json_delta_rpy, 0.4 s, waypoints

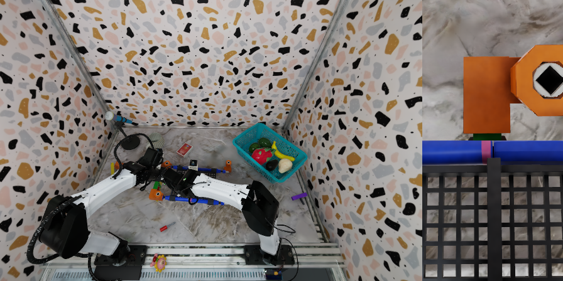R 258 15 123, 50 -5 -86, -10 -99 0, 8. L 326 186 112, 48 -4 -88, -10 -99 -1, 16. Camera -114 -55 889, 64 -1 -76, 0 -100 1

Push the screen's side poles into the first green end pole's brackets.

{"right": {"position": {"x": -3.2, "y": 7.7, "z": 1.3}, "rotation": {"roll": 1.9, "pitch": 0.7, "yaw": 0.9}, "grip": 0.00}, "left": {"position": {"x": -3.6, "y": -26.6, "z": 2.2}, "rotation": {"roll": -2.1, "pitch": -0.7, "yaw": -1.2}, "grip": 0.00}}
